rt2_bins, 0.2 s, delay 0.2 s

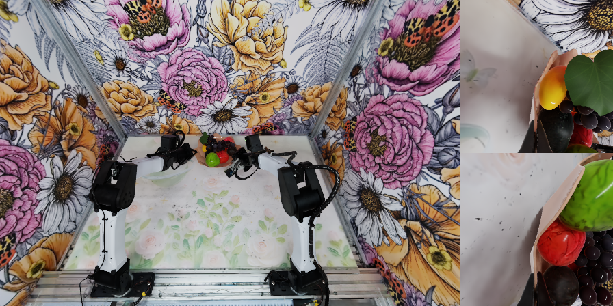R 498 -89 69, 45 54 -71, 47 54 70, 3. L 563 115 63, 64 -54 -55, 10 -65 75, 3. Camera -63 -62 797, 64 -1 -76, -1 -100 0

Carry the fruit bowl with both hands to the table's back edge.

0 128 128 128 128 128 128 255 128 128 128 128 127 128 255
